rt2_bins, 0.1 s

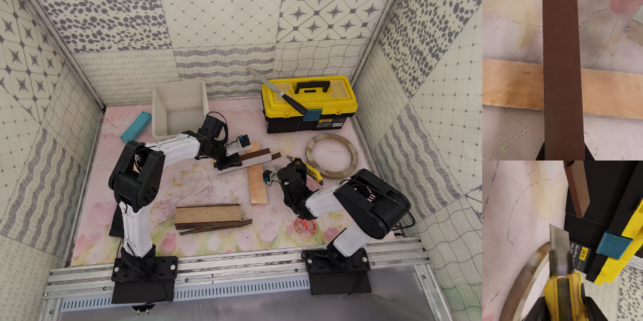R 326 -220 85, 89 -29 -35, 40 11 91, 33. L 357 -2 72, 9 -66 -75, -99 -16 2, 22. Camera -158 9 920, 52 -2 -85, -4 -100 0

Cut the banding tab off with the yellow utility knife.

0 126 132 128 123 128 130 255 128 127 128 128 128 127 255
